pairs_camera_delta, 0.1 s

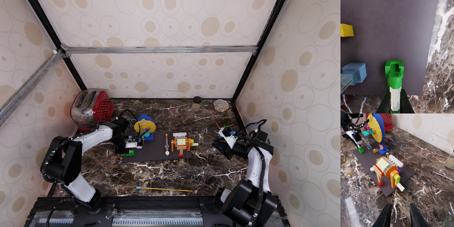R 229 146 759, -70 -14 70, 62 -61 50, 25. L -253 221 894, 13 62 77, 8 77 -64, 14. Camera 885, 0 -64 -77

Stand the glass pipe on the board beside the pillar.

R: grip=+1 | L: position x=+2 y=+4 z=+7 rotation rx=-0.1 ry=+0.9 rz=-0.8 grip=-14
